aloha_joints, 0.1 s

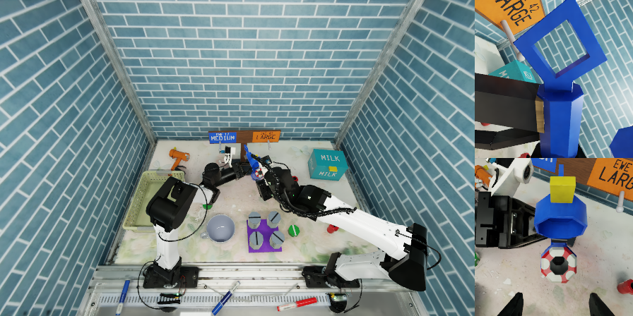R joints 53 76 67 -30 28 12, 290 -47 262, 78 27 -56, 40 -91 13, 55. L joints -26 112 51 70 41 -70, 390 -10 218, 38 -92 13, -45 -7 89, 23. Camera -128 61 883, 64 -1 -77, 0 -100 1
[-0.458, 1.953, 0.891, 1.230, 0.713, -1.220, 0.24, 0.931, 1.329, 1.170, -0.527, 0.492, 0.209, 0.58]

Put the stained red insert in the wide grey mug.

[-0.451, 1.976, 0.882, 1.261, 0.715, -1.219, 0.00, 0.932, 1.350, 1.202, -0.537, 0.503, 0.228, 0.59]
